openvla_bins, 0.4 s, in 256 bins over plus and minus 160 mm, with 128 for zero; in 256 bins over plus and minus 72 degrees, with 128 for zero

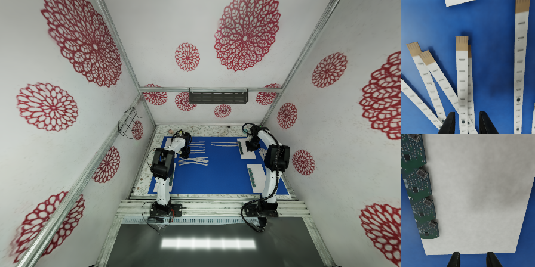R 419 144 959, 0 68 73, 100 3 -3, 24. L -118 195 945, 3 63 77, 21 -76 62, 23. Camera 881, 0 -65 -76

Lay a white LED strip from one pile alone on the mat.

186 171 85 125 124 124 63 128 127 128 129 129 128 64
